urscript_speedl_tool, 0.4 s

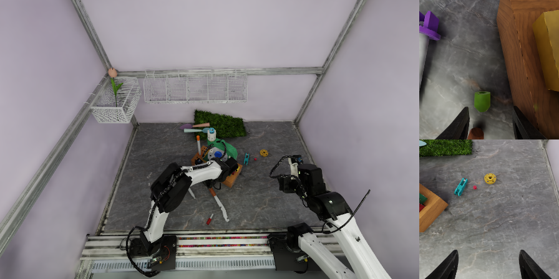R 335 686 341, -1 70 71, 100 0 2, 66. L -17 846 418, -33 87 37, 68 -5 73, 47. Camera 888, 0 78 63, 100 0 0

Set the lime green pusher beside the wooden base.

speedl(in_tool([0.000, 0.000, 0.000, 0.00, 0.00, 0.00]), a=5) # right
rq_move(69) # right
speedl(in_tool([0.000, -0.009, 0.029, 0.02, -0.01, 0.00]), a=5) # left
rq_move(121) # left
